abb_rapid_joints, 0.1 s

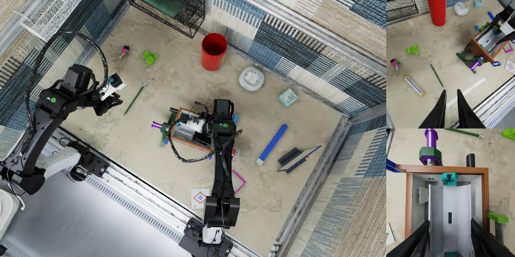R joints 28 115 100 -65 -27 -73, 340 -38 134, -8 48 -88, 98 22 3, 68. L joints 3 64 69 -65 25 24, 262 248 243, 47 -39 -79, -50 -86 12, 19. Camera 163 -126 1189, 16 9 -98, 53 -85 0
T_ROB_R: MoveAbsJ [28.0,115.2,100.2,-64.6,-26.7,-72.6], vmax, fine, tool0;
T_ROB_R: g_MoveTo 67.8;
T_ROB_L: MoveAbsJ [3.0,63.7,68.5,-64.5,24.7,24.4], vmax, fine, tool0;
T_ROB_L: g_MoveTo 19.2;

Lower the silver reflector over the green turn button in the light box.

T_ROB_R: MoveAbsJ [27.9,115.3,100.9,-66.3,-27.3,-72.6], vmax, fine, tool0;
T_ROB_R: g_MoveTo 26.0;
T_ROB_L: g_MoveTo 18.2;
